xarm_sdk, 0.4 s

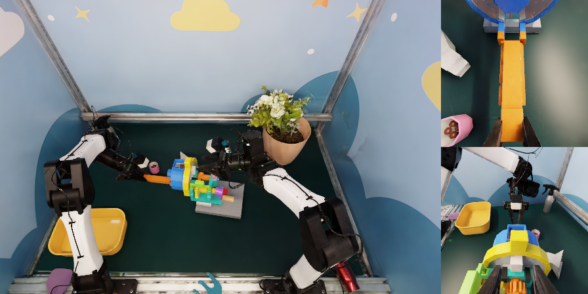R 345 -12 245, 15 96 -25, 99 -15 2, 37. L 384 237 96, -12 -73 -67, -99 15 1, 22. Camera -117 -63 898, 63 0 -77, 0 -100 0
right.set_servo_cartesian([344.6, -11.6, 244.8, 175.1, -75.3, 86.0])
right.set_gripper_position(322)
left.set_servo_cartesian([383.8, 236.6, 95.8, 179.3, -47.8, -98.4])
left.set_gripper_position(188)

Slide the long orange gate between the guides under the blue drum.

right.set_servo_cartesian([344.6, -11.6, 244.9, 175.0, -75.3, 86.1])
right.set_gripper_position(320)
left.set_servo_cartesian([382.7, 227.8, 95.5, 179.4, -47.7, -98.4])
left.set_gripper_position(0)
